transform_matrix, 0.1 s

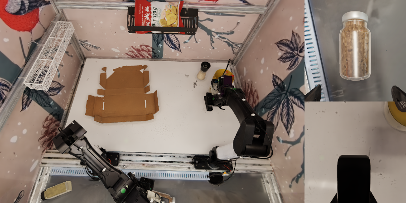R 326 -301 97, 36 10 -93, 4 -99 -10, 28. L -172 33 98, -8 -40 -91, -98 20 0, 91. Camera -160 29 929, 50 1 -87, 3 -100 1
right matrix: 0.932 0.037 0.361 0.326 -0.001 -0.994 0.105 -0.301 0.363 -0.098 -0.926 0.097; gripper: 0.028
left matrix: -0.181 -0.980 -0.076 -0.172 -0.895 0.197 -0.400 0.033 0.407 -0.004 -0.913 0.098; gripper: 0.091

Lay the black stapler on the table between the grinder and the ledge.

right matrix: 0.900 0.163 0.404 0.375 0.125 -0.985 0.119 -0.286 0.417 -0.057 -0.907 0.097; gripper: 0.000
left matrix: -0.180 -0.981 -0.076 -0.172 -0.896 0.195 -0.400 0.033 0.407 -0.004 -0.913 0.098
